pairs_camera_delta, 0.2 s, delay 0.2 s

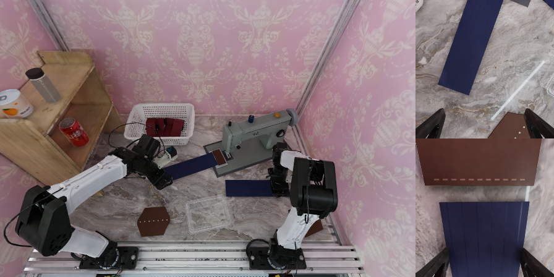R 315 223 917, 14 65 75, -2 76 -65, 83. L -184 151 828, 31 38 87, 66 58 -48, 94. Camera 867, 0 -63 -77

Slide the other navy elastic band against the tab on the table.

R: position x=+10 y=-4 z=+3 rotation rx=+1.0 ry=-0.9 rz=-0.1 grip=-7 | L: position x=+0 y=+0 z=+0 grip=+1
